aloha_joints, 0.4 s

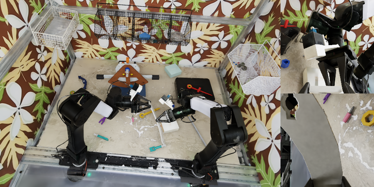R joints 14 96 53 -49 -64 -27, 217 -91 101, -24 87 -44, 49 -28 -83, 35. L joints -31 109 40 70 58 -29, 278 -27 155, 0 -100 0, -87 0 49, 46. Camera -158 2 876, 57 2 -82, 8 -100 3
[-0.537, 1.897, 0.690, 1.213, 1.020, -0.500, 0.48, 0.239, 1.683, 0.919, -0.849, -1.119, -0.467, 0.37]

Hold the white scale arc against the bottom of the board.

[-0.532, 1.900, 0.683, 1.224, 1.030, -0.508, 0.00, 0.228, 1.690, 0.928, -0.867, -1.125, -0.484, 0.00]
